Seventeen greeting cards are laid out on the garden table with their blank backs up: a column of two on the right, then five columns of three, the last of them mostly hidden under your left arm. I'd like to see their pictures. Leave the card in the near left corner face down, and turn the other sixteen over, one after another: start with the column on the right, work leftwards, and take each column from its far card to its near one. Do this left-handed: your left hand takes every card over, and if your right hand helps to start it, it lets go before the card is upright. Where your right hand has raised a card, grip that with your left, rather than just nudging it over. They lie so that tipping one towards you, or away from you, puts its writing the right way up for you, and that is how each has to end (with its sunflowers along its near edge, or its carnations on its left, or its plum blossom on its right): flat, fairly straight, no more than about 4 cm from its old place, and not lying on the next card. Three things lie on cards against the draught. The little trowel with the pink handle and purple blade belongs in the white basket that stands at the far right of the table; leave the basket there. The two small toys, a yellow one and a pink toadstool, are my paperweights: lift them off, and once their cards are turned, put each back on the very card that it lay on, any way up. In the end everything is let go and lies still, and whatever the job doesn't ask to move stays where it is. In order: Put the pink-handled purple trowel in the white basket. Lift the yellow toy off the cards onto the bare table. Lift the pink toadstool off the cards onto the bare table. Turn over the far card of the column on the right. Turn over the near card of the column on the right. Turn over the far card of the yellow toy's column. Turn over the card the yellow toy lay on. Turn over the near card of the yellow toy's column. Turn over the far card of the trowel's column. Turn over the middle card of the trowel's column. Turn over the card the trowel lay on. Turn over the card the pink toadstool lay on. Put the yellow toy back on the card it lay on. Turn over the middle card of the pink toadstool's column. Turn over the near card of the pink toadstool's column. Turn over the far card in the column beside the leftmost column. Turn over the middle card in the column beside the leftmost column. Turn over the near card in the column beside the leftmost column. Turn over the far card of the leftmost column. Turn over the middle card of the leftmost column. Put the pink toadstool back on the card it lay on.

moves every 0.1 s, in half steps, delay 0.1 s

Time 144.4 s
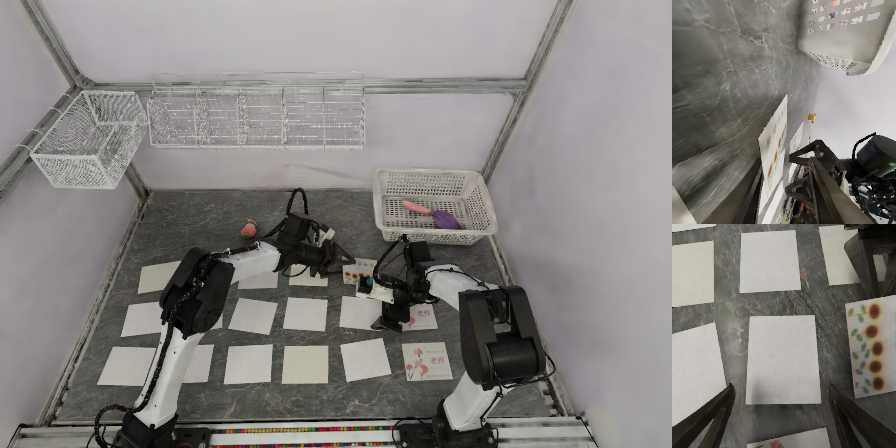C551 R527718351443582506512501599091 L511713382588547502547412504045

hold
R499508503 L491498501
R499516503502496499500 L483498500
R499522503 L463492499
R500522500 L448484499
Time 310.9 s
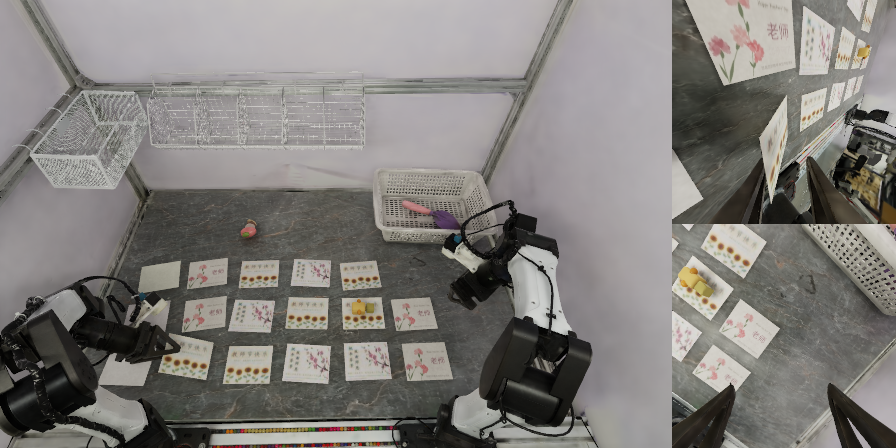C551 R578691353477594525575501566091 L407708320568574502574432499044

L508502487492498491540
L509498492493500493525
L505496494497500495509
L507494496
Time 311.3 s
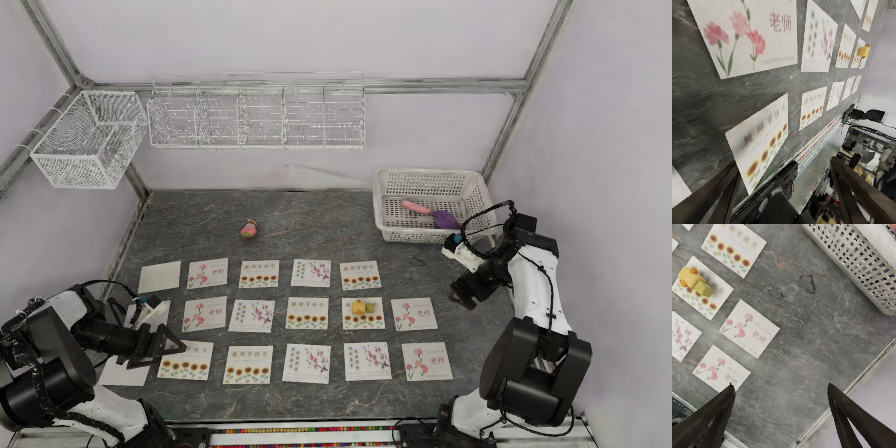C551 R578691353477594525575501566091 L408709319569572501572431501090

L505496497
L503496498
L503498501
hold
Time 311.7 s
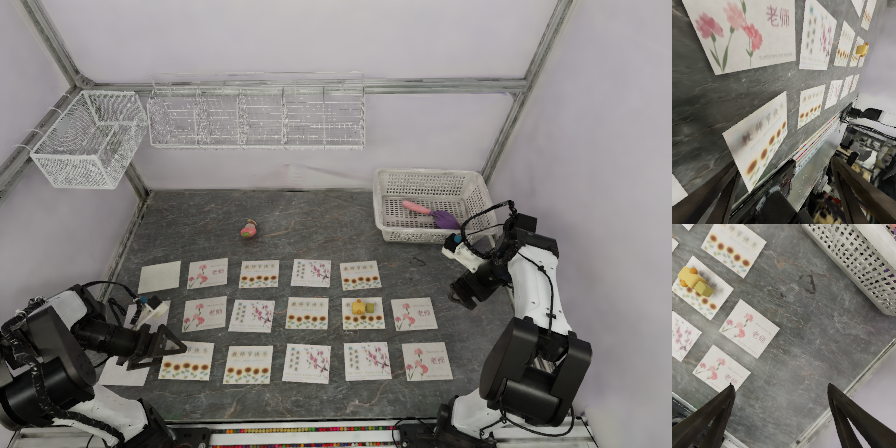C551 R578691353477594525575501566091 L408708319570571499571430502091

hold
hold
hold
hold
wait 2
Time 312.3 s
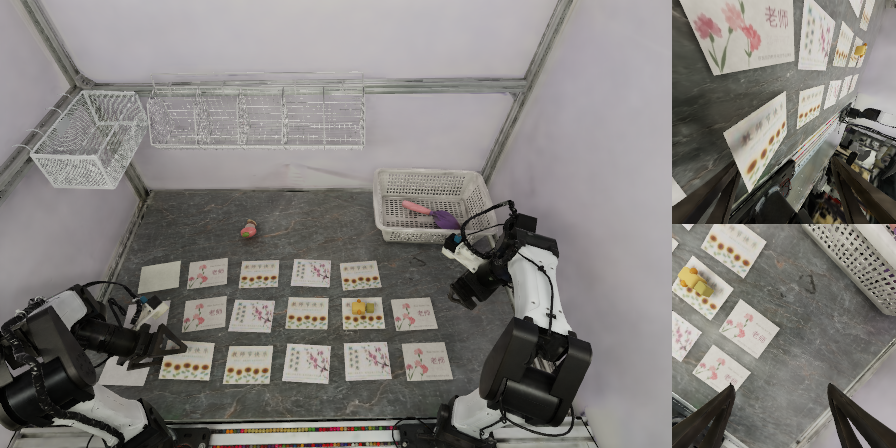C551 R578691353477594525575501566091 L409708319571571500571429502091

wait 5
L493500500
L486500500
L473494499
L461488500
L456474506493500507500
L458464509485502510500
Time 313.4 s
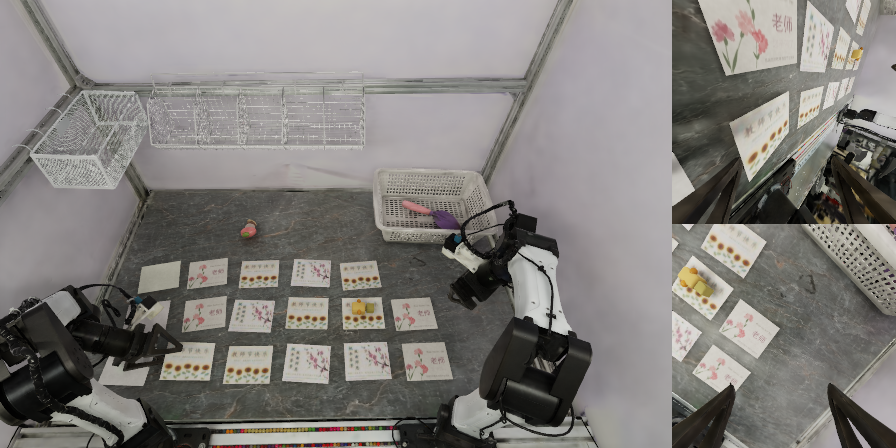C551 R578691353477594525575501566091 L405707320571570502570429504091

L464468529457494526500
L469478543432484539500
L472494565409470562500
L466506574397456580500
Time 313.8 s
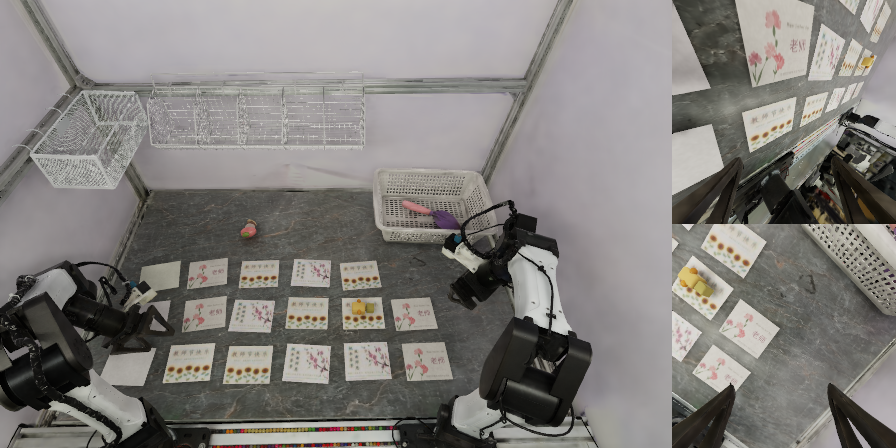C551 R578691353477594525575501566091 L400703327563577490578439515091

L457512580404440601500
L451514577414430616500
L445510576439422631500
L440506579462418640500
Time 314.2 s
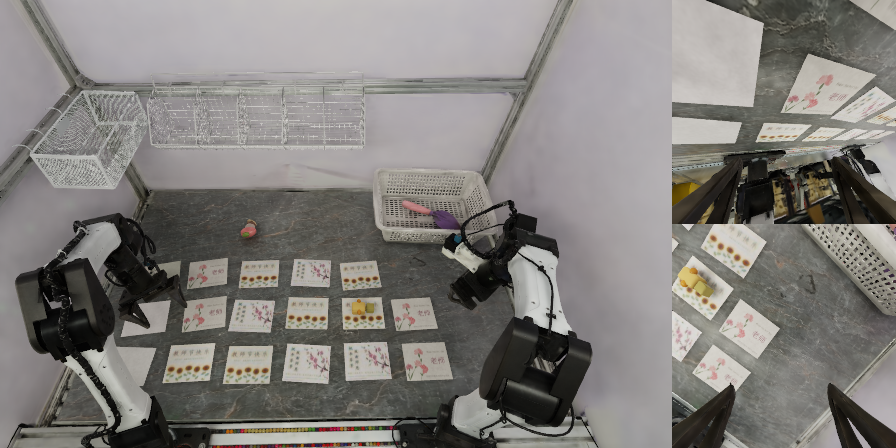C551 R578691353477594525575501566091 L397706345526589462586497552091

L437504581490414645500
L434500588512414649500
L430498593534414646500
L430496603550418645500
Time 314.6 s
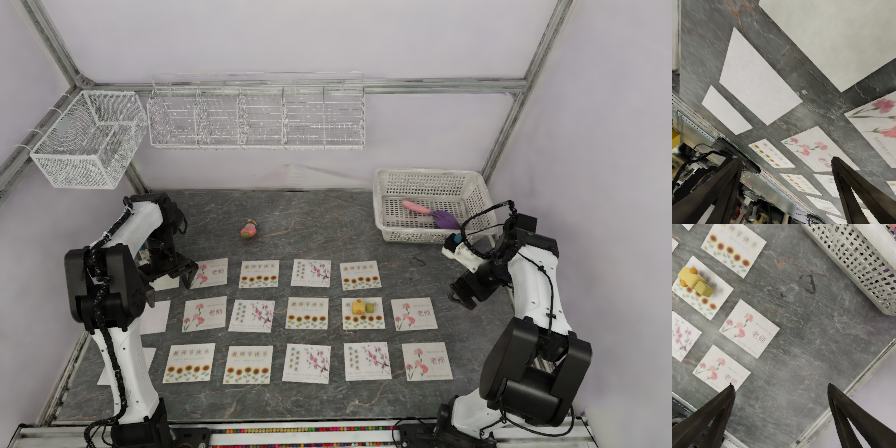C551 R578691353477594525575501566091 L394708357487591460554540574091

L429494606565426639500
L429492613578436636500
L437498596579450616500
L445504586579462599500
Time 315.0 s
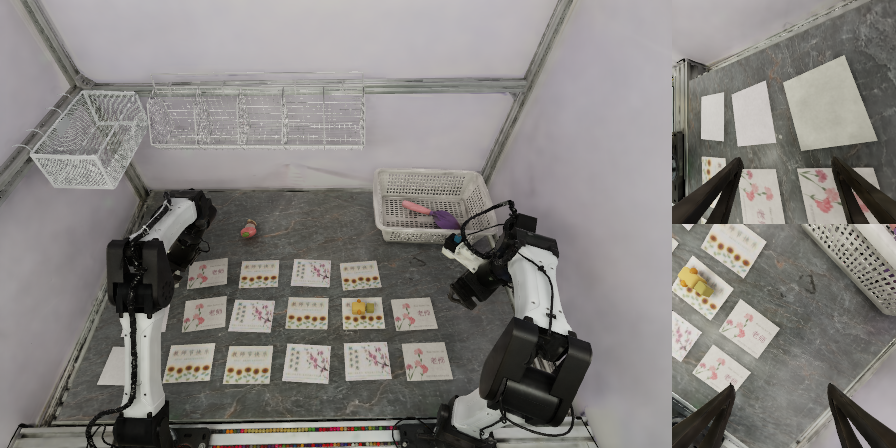C551 R578691353477594525575501566091 L389712372446578469500537593091

L457504561563476571500
L465504548548488550500
L476506533532496534500
L482510524520500525500
